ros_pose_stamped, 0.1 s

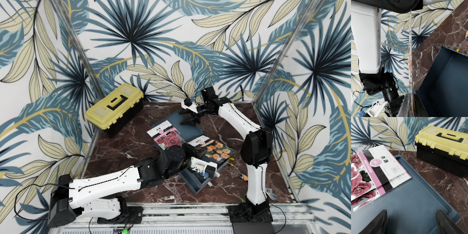R 409 15 237, -6 90 -44, 100 7 1, 69. L 183 -64 314, 53 -80 -27, -47 -2 -88, 3. Camera -114 62 894, 63 -2 -78, -1 -100 1
right_pose: {position: {x: 0.4093, y: 0.0155, z: 0.2373}, orientation: {x: -0.576, y: -0.621, z: -0.365, w: 0.387}}
right_gripper: {position: 0.0689}
left_pose: {position: {x: 0.1833, y: -0.0635, z: 0.3136}, orientation: {x: -0.381, y: 0.698, z: -0.604, w: 0.054}}
left_gripper: {position: 0.0029}

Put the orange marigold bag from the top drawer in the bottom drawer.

right_pose: {position: {x: 0.4089, y: 0.0135, z: 0.2505}, orientation: {x: -0.568, y: -0.626, z: -0.381, w: 0.375}}
right_gripper: {position: 0.0694}
left_pose: {position: {x: 0.1725, y: -0.0447, z: 0.3045}, orientation: {x: -0.353, y: 0.719, z: -0.590, w: 0.105}}
left_gripper: {position: 0.0000}
